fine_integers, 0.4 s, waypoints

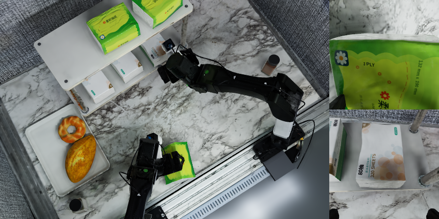R 441 -95 175, 76 -1 -65, 4 -100 6, 90. L 133 93 81, -5 -57 -82, -26 -79 56, 86. Camera -46 227 1465, 25 -15 -96, -52 -85 0
44080,-9473,17528,28142,926,13044,8953,13331,9264,8074,25097,-3554,471,8612

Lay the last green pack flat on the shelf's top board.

44084,-9474,17512,28143,930,13021,8960,14023,12086,10245,27249,-4796,1329,9000
